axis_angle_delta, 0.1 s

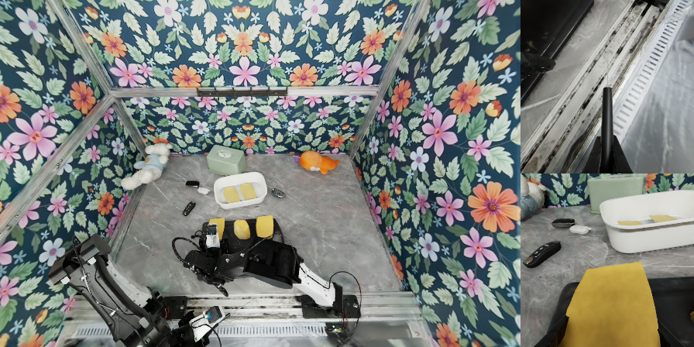R 261 128 39, 94 9 -32, 7 -99 -8, 65. L -58 85 92, 32 -57 -76, -87 -50 1, 9. Camera -112 -63 889, 63 0 -78, -1 -100 -1

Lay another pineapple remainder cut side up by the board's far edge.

right position: 0.0 0.0 0.0; rotation: -0.02 -0.87 -0.49 0.1; gripper: 8.9
left position: 0.0 0.0 0.0; gripper: 0.1
